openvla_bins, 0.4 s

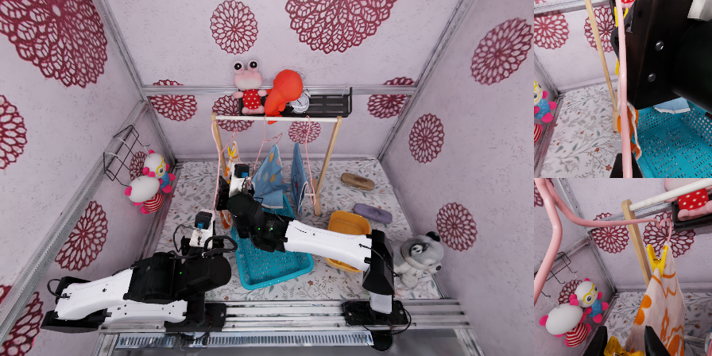R -122 5 664, -41 -67 62, 87 -7 49, 30. L -152 132 613, 9 -56 82, 98 19 2, 3. Camera 896, 0 -64 -76

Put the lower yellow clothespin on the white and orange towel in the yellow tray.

128 130 127 128 128 128 47 128 128 128 128 128 128 0
